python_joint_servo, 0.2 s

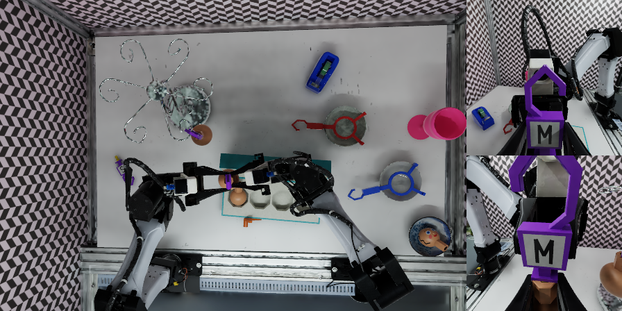R joints 33 109 65 52 -68 7, 299 83 250, -19 98 5, 98 19 -2, 22. L joints -9 85 43 63 76 -22, 299 93 295, 7 -99 9, -100 -7 5, 31. Camera 377 -4 1071, -2 10 -99, -1 -100 -10
right.servo_j([0.582, 1.896, 1.128, 0.907, -1.180, 0.125])
right.gripper.move(0.022)
left.servo_j([-0.155, 1.487, 0.749, 1.106, 1.325, -0.388])
left.gripper.move(0.031)

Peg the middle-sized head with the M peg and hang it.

right.servo_j([0.581, 1.893, 1.126, 0.929, -1.176, 0.130])
right.gripper.move(0.015)
left.servo_j([-0.157, 1.490, 0.748, 1.089, 1.341, -0.390])
left.gripper.move(0.000)
